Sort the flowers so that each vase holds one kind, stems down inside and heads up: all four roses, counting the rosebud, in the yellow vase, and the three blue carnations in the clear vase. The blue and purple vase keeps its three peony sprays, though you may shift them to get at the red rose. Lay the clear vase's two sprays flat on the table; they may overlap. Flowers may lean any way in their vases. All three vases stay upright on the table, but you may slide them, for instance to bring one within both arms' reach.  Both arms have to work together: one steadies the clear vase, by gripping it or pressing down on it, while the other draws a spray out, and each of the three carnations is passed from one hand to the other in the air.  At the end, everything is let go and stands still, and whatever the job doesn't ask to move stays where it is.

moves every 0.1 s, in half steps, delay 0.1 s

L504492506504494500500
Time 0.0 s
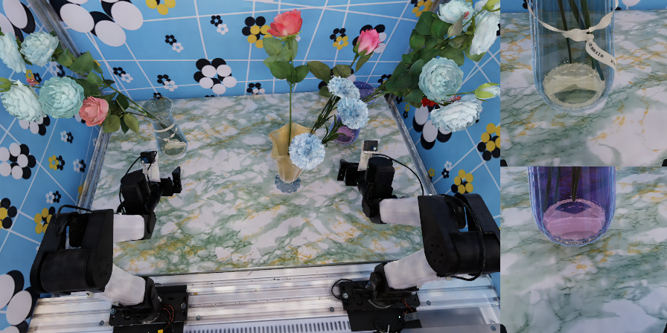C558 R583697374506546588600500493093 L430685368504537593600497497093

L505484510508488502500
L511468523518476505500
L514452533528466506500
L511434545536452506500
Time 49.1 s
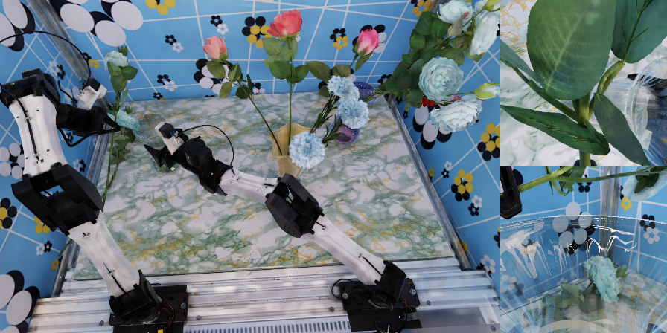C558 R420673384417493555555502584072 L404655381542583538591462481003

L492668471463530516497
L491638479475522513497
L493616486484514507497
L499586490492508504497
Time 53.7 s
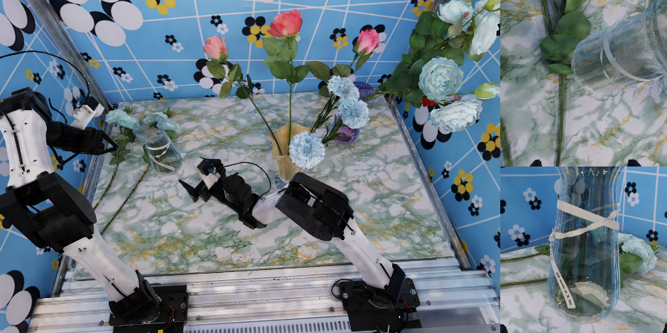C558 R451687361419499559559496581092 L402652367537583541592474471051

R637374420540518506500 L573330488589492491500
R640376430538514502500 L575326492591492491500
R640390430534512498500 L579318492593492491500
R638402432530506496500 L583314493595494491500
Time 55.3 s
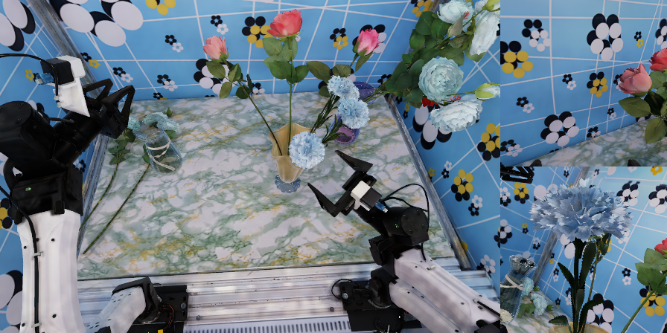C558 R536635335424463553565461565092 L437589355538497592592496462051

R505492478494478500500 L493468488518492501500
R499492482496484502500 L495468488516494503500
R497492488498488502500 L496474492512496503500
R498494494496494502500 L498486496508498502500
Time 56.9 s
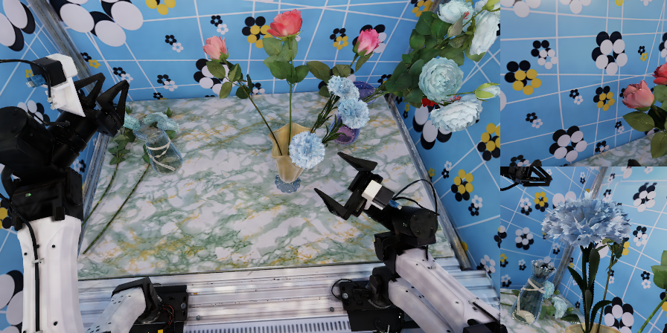C558 R537634332418464545557463574092 L437584353535490593594500465051

R500498500500500500460 L502504500
R500500500500500500460 L502504500
R500500500500500500475
R500500498500500500485
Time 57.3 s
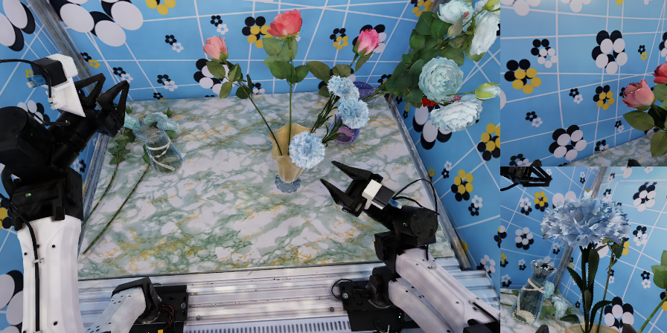C558 R537634332418464545557463574037 L437585353535490593594500465051

hold
hold
hold
hold
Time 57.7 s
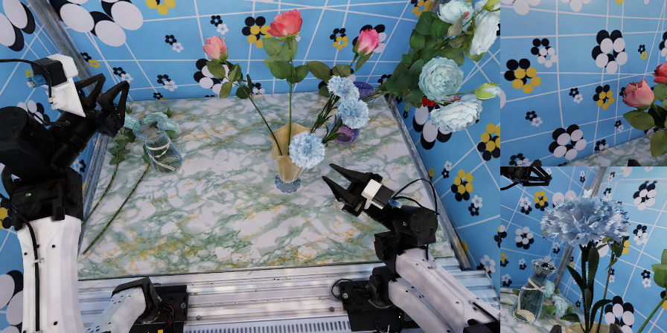C558 R537634332418465545557464574029 L437585353535490593594499465051

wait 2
R483494511502502498500
R467488520
R448476533504504498500
R439474549504508498500
R447478551504512498500
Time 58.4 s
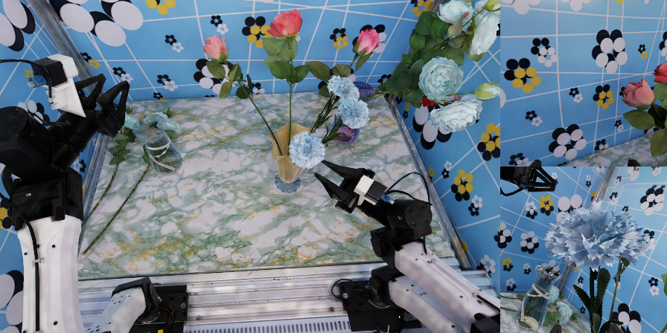C558 R531631333416464542554463576029 L437585353535490593594499465051

R457480548504514498500
R474484537504514500500
R481482525506512500500
R491490518504510500500
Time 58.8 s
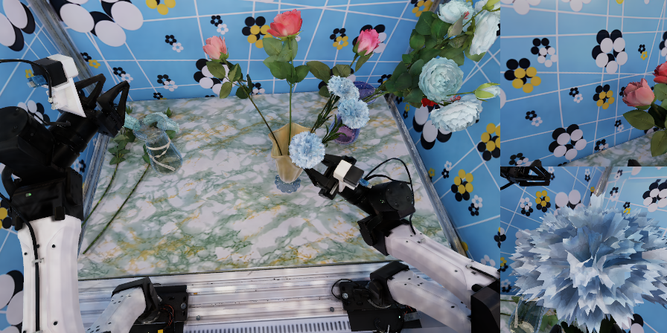C558 R523629340417466544555463575029 L437585353535490593594499465051

R495494510504508500500
R500496508504506500500
R500498504
R498498504
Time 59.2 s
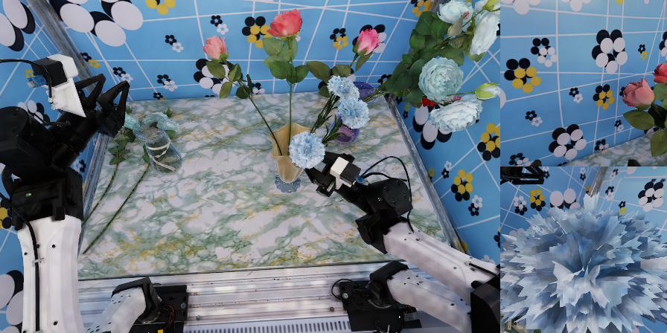C558 R522629341418466546557463574029 L437585353535490593594499465051

R498496502
R498496502
R500492500
R502492500
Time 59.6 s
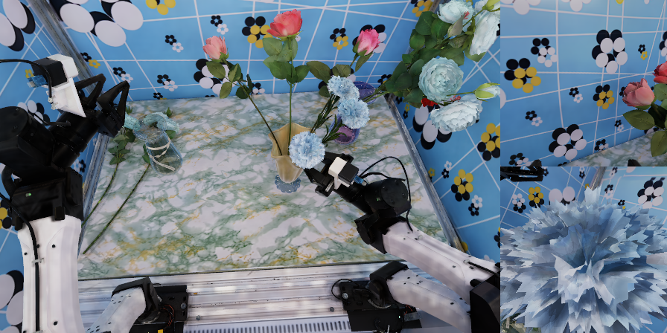C558 R522629342418466547557463573029 L437585353535490593594499465051

R502494498
R500496498
hold
hold
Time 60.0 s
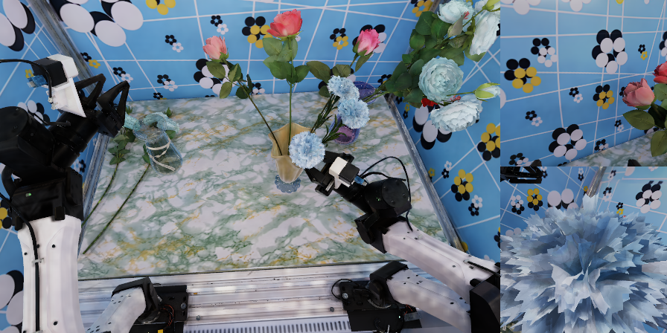C558 R522628342419465547558462572029 L437585353535490593594499465051

hold
hold
R500502500500500500471
R500502500500500500471
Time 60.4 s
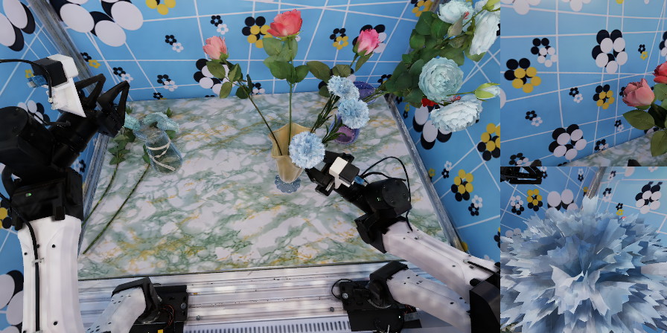C558 R522628342419465546558462572020 L437585353535490593594499465051

R500502500500500500490
hold
hold
hold
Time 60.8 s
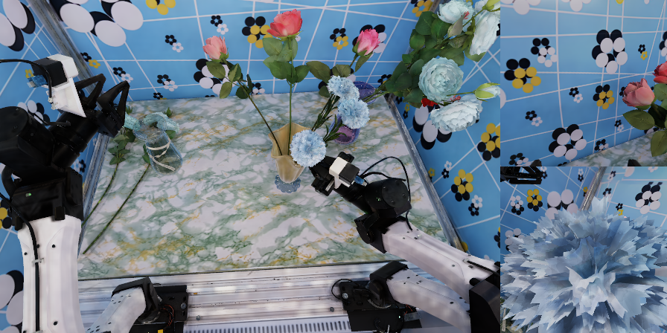C558 R522628342419465546558462572004 L437585353535490593594499465051

L504492492506504506500
L509484482513510513500
R498482498500498498496 L518472471521516519500
R496464496502496498496 L522462459529520526500
R494444494502496496496 L529452450534524530500
R493434488504494494496 L533448444538526534500
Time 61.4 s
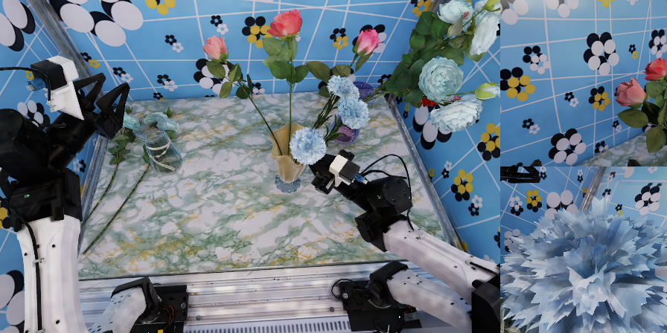C558 R522625342419464546558461571004 L438583350542487590591509459051

R491424483503492490496 L535448444540528534500
R487420481501488488496 L537452446538530534500
R485398475501486482496 L539452446538528534500
R484384469503486478496 L539454448538528534500
